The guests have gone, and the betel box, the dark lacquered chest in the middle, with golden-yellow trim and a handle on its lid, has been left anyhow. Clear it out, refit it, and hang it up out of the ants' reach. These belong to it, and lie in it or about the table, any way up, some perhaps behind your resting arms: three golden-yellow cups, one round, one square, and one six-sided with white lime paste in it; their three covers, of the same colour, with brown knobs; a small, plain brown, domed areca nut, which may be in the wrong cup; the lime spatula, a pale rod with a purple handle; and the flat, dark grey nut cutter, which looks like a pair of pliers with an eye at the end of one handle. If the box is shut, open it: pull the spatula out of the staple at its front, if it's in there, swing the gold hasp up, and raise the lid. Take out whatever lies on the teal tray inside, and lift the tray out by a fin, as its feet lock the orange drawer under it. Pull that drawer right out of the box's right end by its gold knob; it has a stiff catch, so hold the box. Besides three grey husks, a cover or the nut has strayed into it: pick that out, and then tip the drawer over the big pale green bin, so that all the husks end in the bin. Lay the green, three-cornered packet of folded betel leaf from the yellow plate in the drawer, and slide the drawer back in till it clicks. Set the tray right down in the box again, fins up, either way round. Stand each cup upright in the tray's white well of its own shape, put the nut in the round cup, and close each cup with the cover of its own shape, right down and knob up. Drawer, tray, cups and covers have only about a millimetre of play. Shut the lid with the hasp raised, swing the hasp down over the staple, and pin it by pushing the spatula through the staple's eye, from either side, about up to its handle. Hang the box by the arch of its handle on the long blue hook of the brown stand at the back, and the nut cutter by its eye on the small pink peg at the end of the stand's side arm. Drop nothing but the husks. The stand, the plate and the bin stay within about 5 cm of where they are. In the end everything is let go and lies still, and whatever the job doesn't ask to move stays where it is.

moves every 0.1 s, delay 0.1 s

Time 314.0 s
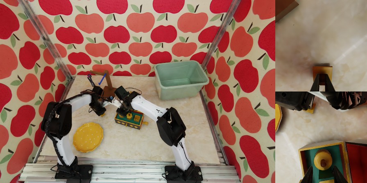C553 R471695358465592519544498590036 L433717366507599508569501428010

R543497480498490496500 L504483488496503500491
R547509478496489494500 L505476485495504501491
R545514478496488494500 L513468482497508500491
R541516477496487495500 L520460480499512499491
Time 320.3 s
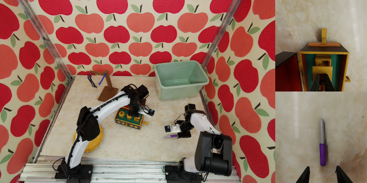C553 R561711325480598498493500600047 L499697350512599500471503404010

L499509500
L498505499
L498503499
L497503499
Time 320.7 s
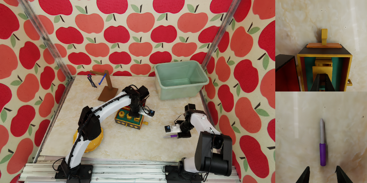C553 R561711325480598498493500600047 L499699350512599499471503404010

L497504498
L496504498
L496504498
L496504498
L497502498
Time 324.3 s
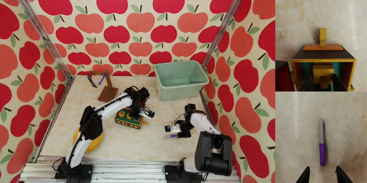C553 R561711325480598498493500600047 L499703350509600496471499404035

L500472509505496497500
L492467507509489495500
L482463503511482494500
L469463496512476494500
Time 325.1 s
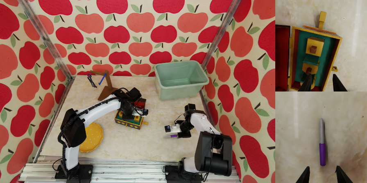C553 R561711325480598498493500600047 L488693346513599508497509400035

L484469510513472489520
L491469516512472487511
L494469518512472486500
L498468522513472485500
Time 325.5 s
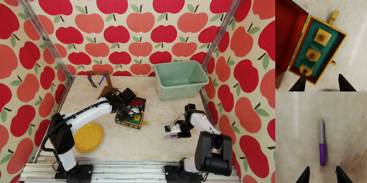C553 R561711325480598498493500600047 L484687347519596520524515404054

L500467522513472485500
L501466523513472484500
L501465523513471484500
L500465523513471484500
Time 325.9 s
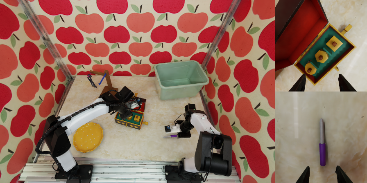C553 R561711325480598498493500600047 L485683351523592531548517414054

L500464523513471484500
L499464522514472483500
L499463522514472483500
L500461521514472482500
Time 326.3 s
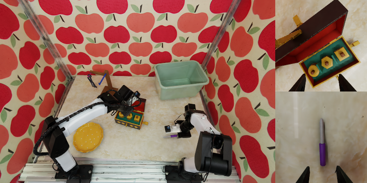C553 R561711325480598498493500600047 L485679356523588541567516427054

L501460520514472482500
L501459520514472482500
L501457520515472482500
L501457519515473482500
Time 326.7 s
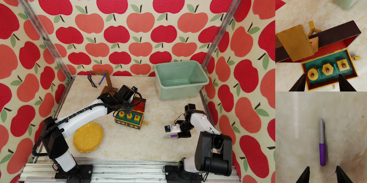C553 R561711325480598498493500600047 L486676360521583551583512446054

L502456518514474483500
L504458516513480484500
L505461514511484486500
L503470511509489490500
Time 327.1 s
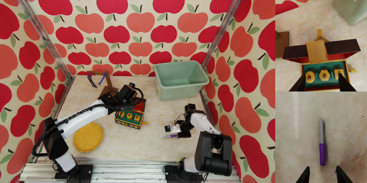C553 R561711325480598498493500600047 L488670363520577560593504464054

L501474509508492493500
L500478508508494495500
L500480507508495496500
L500480507508495496500
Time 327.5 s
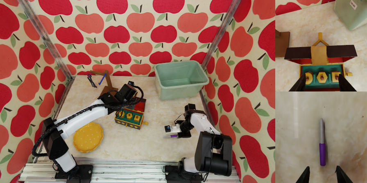C553 R561711325480598498493500600047 L488669363520576562595502468054

L500480507508496496500
L500481506507497496500
L499484505505498497500
L499486502504498497500
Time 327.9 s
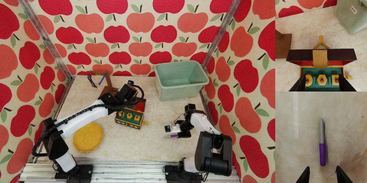C553 R561711325480598498493500600047 L488667365519573565596502471054

L499488501503499498500
L499490500
L500493499
L500497499
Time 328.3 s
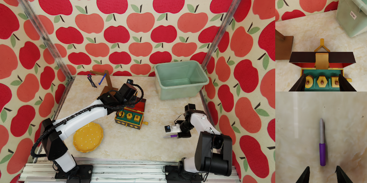C553 R561711325480598498493500600047 L488665365519571568596501472054

hold
L501502499
L500502499
L500502499
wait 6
L504501506500501499500
L507501512500501498500
L508505515
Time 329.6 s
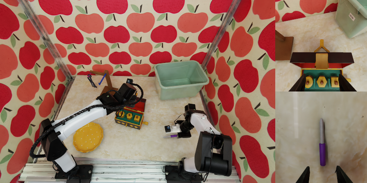C553 R561711325481598498493500600047 L488663365520570568596500472054

L509511515
L507521514
L505524513497502502500
L506521510497502502500
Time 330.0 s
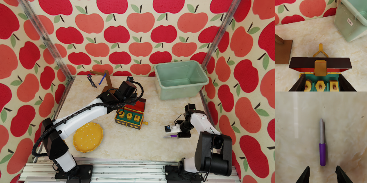C553 R561711325481598498493500600047 L490662368521569569596498472054

L505520509497502502500
L505520509497501502500
L504520510497501502500
L504518509
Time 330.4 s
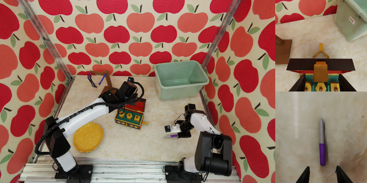C553 R561711325481598498493500600047 L490665370520570568596500472054

L504515507
L504512506
L505511505
L504511505
L504511505
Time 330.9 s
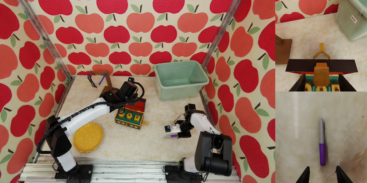C553 R561711325481598498493500600047 L490666370520570568596500472054

L503510504
L502507503
L502502501
hold
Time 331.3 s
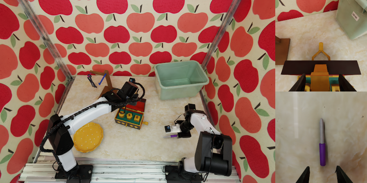C553 R561711325481598498493500600047 L491670371520572567596500471054

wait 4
L497501500
L495502501
L496501501
L496502500
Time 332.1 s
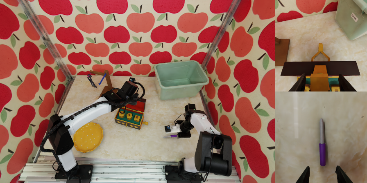C553 R561711325481598498493500600047 L491669372521571567596500471054

L497502499
L498502498
L498502498
L498502498
L498502498
L498502498
L498502498
L498502498
L498500499
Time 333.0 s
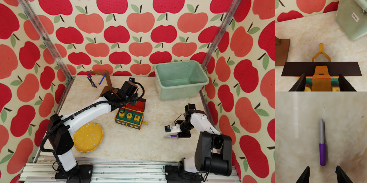C553 R561711325481598498493500600047 L490670372520572567596500471054

L499499500
L499497500
L499497500
L500495500
L500493501
L500493500
L500493500
L500493500
L500493500
L500493500
L500493500
L500493500
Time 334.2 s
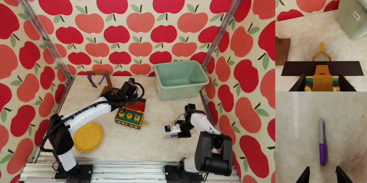C553 R561711325481598498493500600047 L490670372520572566596500471054

L500495500
L499497500
hold
L499499500500500500495
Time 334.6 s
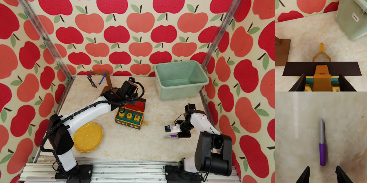C553 R561711325481598498493500600047 L490669372520572567596500471054

L500499500501500500495
L500499500501500500495
L500500500501500500495
L501501500500500500495
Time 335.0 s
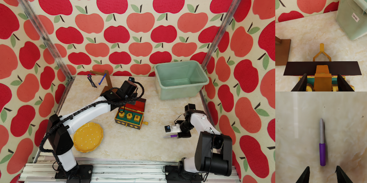C553 R561711325481598498493500600047 L490668372520572567596500471049

L501502500500500500495
L501502501500500500495
L501502501500500500495
L501502500500500500495
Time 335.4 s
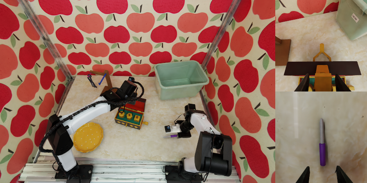C553 R561711325481598498493500600047 L490668372520572567596500471041

L501502501500500500495
L501502501500500500495
hold
hold
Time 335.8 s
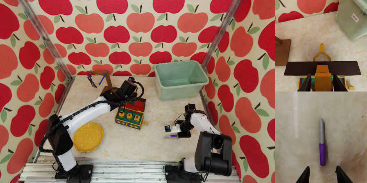C553 R561711325481598498493500600047 L490668372520571567596500471036

hold
L500502500
L500502500
L500502500500500500495
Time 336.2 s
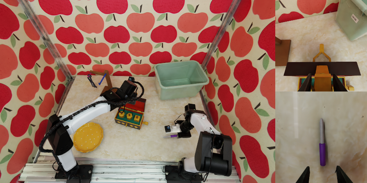C553 R561711325481598498493500600047 L490668372521571567596500471035

L500503500500500500495
L500503500500500500495
L499503499499500501495
L499503499499500501495
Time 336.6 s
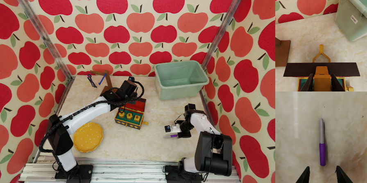C553 R561711325481598498493500600047 L490668373521571568596499471028

L499503499499500501495
L499503499499500501495
L499503499499500501495
L499503498499500501495
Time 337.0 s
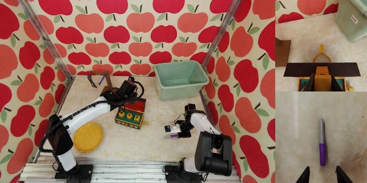C553 R561711325481598498493500600047 L490668373521571568596499471025

L499503499499500501495
L499503499499500501509
L499503499
L499503499
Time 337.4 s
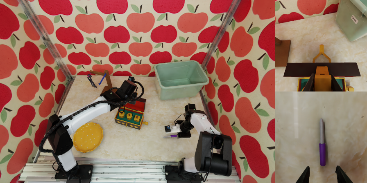C553 R561711325481598498493500600047 L490668373521571568596499471025

L499503499
L496500492501499500500
L494497485503498499500
L490499474503497499500
L486500466503497499500
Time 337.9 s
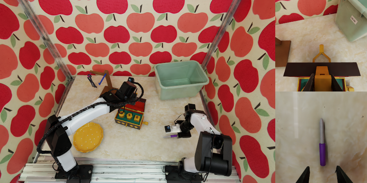C553 R561711325481598498493500600047 L489668370522569570596500471026

L486504463503497499500
L487504466505496497500
L489504470507495495500
L491505473509495493500
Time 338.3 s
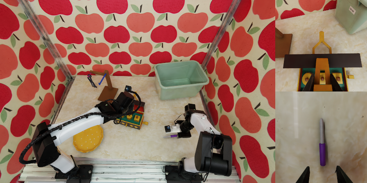C553 R561711325481598498493500600047 L485671357521567571595501470026

L492507476510495493500
L492509478511495492500
L493512480511495492500
L494514482512495492500
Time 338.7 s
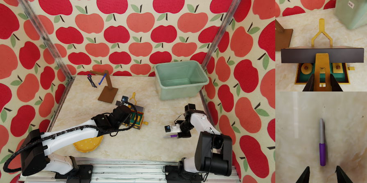C553 R561711325481598498493500600047 L482677348523562575596501471026

L496515485512495491500
L497516487512495491500
L500516491512496489500
L501515494512496488500
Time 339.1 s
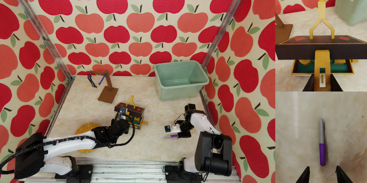C553 R561711325481598498493500600047 L480687340524556580596501471026

L503516497513496488500
L505519500513496488500
L505520502511497490500
L506513504510498491500
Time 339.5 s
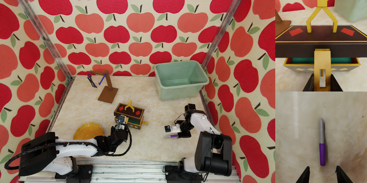C553 R561711325481598498493500600047 L479698336526549583596500471026

L506504506509498492500
L507500506508498493500
L506496505507498493500
L505496506506498495500
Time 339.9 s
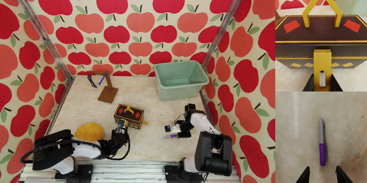C553 R561711325481598498493500600047 L479706336526546585596500470026

L504496506505498496500
L503497506504498497500
L502499506504498497500
L502501505503499498500
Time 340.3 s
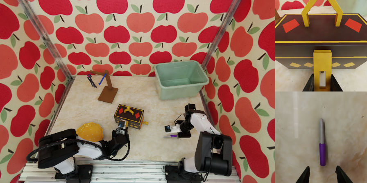C553 R561711325481598498493500600047 L479707336526544586596500471026

L501503505503499499500
L501503504
L502503503
L501502502
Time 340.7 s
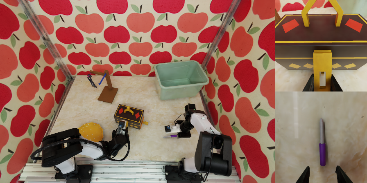C553 R561711325481598498493500600047 L479708337526542587596500471026

L501502502
L501502501
L501502501
L501501501
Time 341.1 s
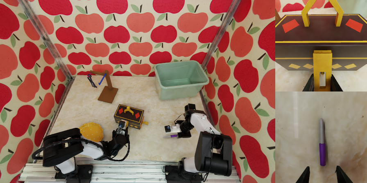C553 R561711325481598498493500600047 L479708337526541587596500471026

hold
hold
hold
L501501500499500500518
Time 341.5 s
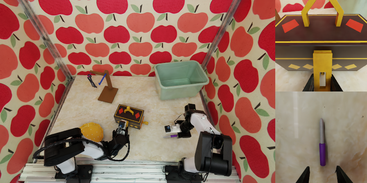C553 R561711325481598498493500600047 L479708337526541587596500471026

L501501500499500500518
L500500500500500500511
hold
L499495499502498498500
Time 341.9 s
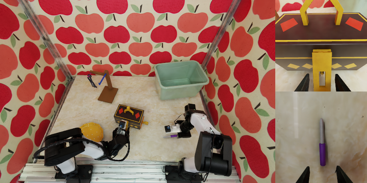C553 R561711325481598498493500600047 L479708337526542587596500471043

L497492498504497496500
L496493491506498496500
L493495487507497496500
L494497485506498498500
L495498488505498498500
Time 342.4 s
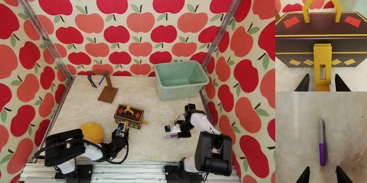C553 R561711325481598498493500600047 L478709333528539588595501470043

L495495495504497498500
L496495498504497498500
L496494500503497498495
L497495500503497498495
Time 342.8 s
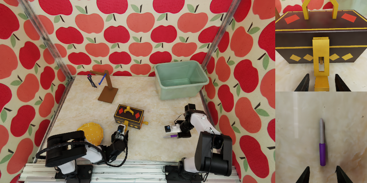C553 R561711325481598498493500600047 L478709332528538588595501470042

L497496500502498498495
L497495500502498498495
L497496500502498499495
L498497500502498499495
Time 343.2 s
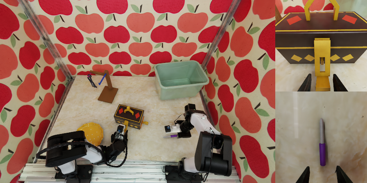C553 R561711325481598498493500600047 L477709332527537589596501471034

L499497500501499499495
L500499500500500499495
hold
hold
